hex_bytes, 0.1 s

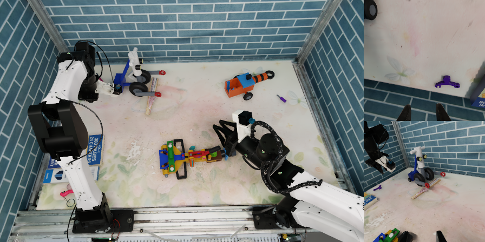R 113 633 359, -68 10 73, 73 18 66, 27. L -368 706 533, -28 95 16, 8 19 -98, 28. Camera 833, -1 86 51, 100 1 0

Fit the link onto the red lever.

800800800800800800B7875880E84A7A981B790AF0
